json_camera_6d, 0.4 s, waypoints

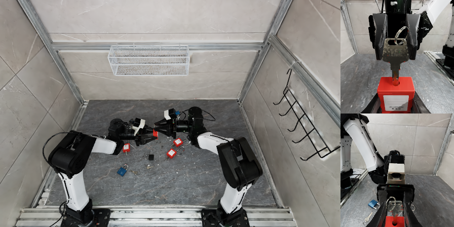R -62 61 773, -100 2 0, -1 -78 63, 22. L -77 104 822, 100 0 0, 0 76 -65, 38. Camera 880, 0 -65 -76
{"right": {"position": [-0.062, 0.061, 0.773], "rotation": [-0.015, -0.626, -0.780, -0.015, -0.780, 0.626], "gripper": 0.022}, "left": {"position": [-0.077, 0.104, 0.822], "rotation": [0.002, -0.649, -0.761, -0.001, 0.761, -0.649], "gripper": 0.038}}

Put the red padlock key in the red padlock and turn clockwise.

{"right": {"position": [-0.061, 0.069, 0.780], "rotation": [-0.021, -0.638, -0.770, -0.025, -0.770, 0.638], "gripper": 0.012}, "left": {"position": [-0.078, 0.105, 0.823], "rotation": [-0.001, -0.648, -0.761, 0.000, 0.761, -0.648], "gripper": 0.000}}
